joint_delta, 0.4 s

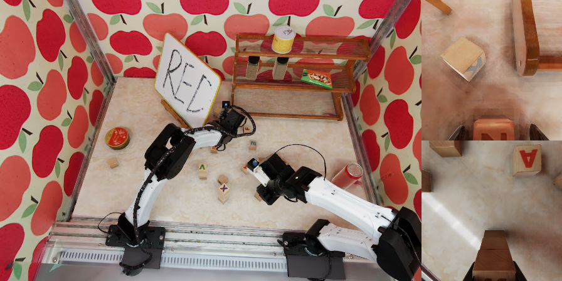R joints 45 65 38 -43 -1 0, 166 -136 82, 23 24 -94, 71 -71 -1, 30. L joints -40 133 90 -10 -26 -30, 473 6 20, 70 0 -71, -1 -100 0, 56. Camera -149 27 955, 50 3 -86, 5 -100 -1

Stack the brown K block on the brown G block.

R500501500501500500518 L500500499499500500461
